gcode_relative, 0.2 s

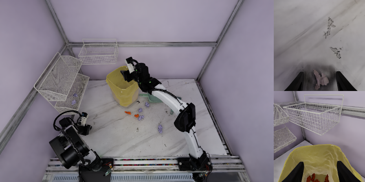R 510 130 342, 75 63 -21, 64 -77 0, 58. L 247 427 17, 55 -14 -82, -24 -97 0, 53. Camera -127 61 904, 63 -1 -78, -1 -100 0

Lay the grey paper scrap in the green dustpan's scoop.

T1 G91 G1 X0.0 Y0.0 Z0.0 A0.0 B0.0 C0.0 S58.3
T2 G91 G1 X-0.3 Y0.0 Z0.3 A0.0 B0.0 C0.0 S53.8
